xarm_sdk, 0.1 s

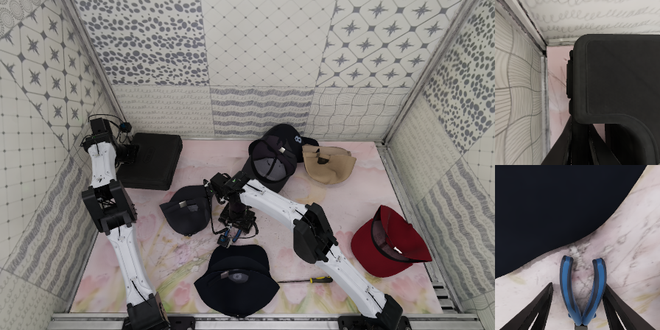R 306 93 14, -9 4 -100, 42 91 0, 67. L 586 513 73, 55 -7 -84, -9 -100 2, 17. Camera -109 69 884, 63 -1 -78, 0 -100 1
right.set_servo_cartesian([306.2, 92.5, 13.5, -179.8, -5.5, 155.2])
right.set_gripper_position(622)
left.set_servo_cartesian([586.2, 512.8, 72.9, 178.4, -33.3, -4.5])
left.set_gripper_position(160)

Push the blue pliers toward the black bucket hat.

right.set_servo_cartesian([307.9, 81.6, 65.8, -184.4, -3.8, 153.7])
right.set_gripper_position(628)
left.set_servo_cartesian([586.5, 511.9, 67.7, 177.6, -33.0, -3.9])
left.set_gripper_position(20)
